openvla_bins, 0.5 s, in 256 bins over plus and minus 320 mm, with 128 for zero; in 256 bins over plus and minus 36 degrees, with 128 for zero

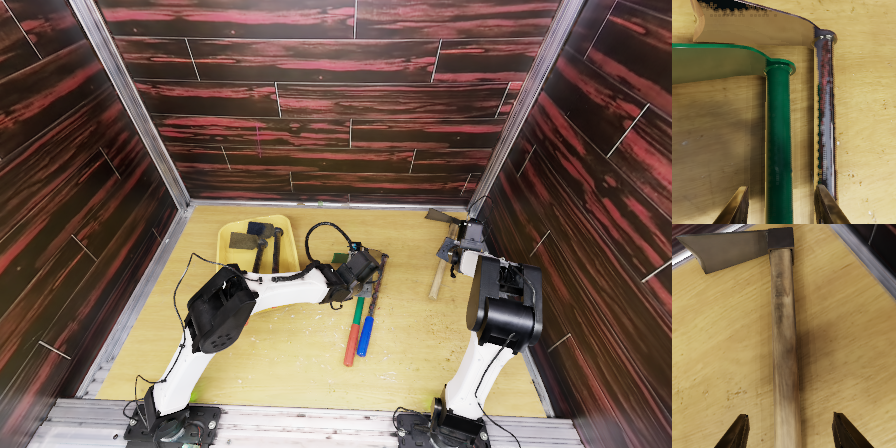R 374 90 946, 20 0 98, 87 47 -18, 49. L 75 171 882, 33 9 94, 94 1 -33, 37. Camera 826, 0 -68 -73

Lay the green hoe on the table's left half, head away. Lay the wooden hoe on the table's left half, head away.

127 128 128 128 128 129 139 128 128 128 128 128 128 105
